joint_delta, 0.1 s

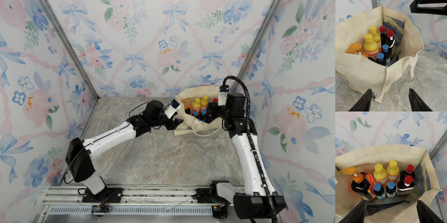R joints 1 68 78 -40 -2 -2, 361 -293 352, 87 4 -49, 6 -100 2, 70. L joints -47 96 84 -12 11 4, 328 -100 282, 45 -79 -42, -86 -51 3, 58. Camera -126 -41 889, 63 0 -78, 0 -100 1

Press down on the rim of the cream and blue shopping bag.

R512444472432504508505 L517431461531516504508
